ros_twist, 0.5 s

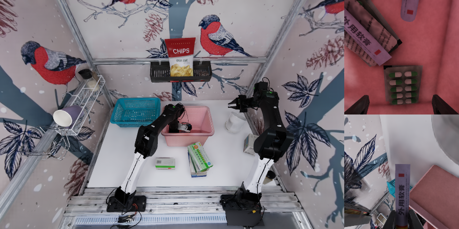R 491 -312 250, 49 56 -67, -79 -4 -61, 14. L 403 40 55, -5 -7 -100, -100 3 5, 76. Camera -122 61 886, 65 0 -76, -1 -100 0

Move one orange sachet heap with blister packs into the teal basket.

right_twist: {linear: {x: 0.007, y: -0.088, z: -0.037}, angular: {x: 0.22, y: 0.41, z: -0.56}}
right_gripper: {position: 0.011}
left_twist: {linear: {x: -0.001, y: 0.000, z: 0.000}, angular: {x: 0.00, y: 0.00, z: 0.01}}
left_gripper: {position: 0.075}
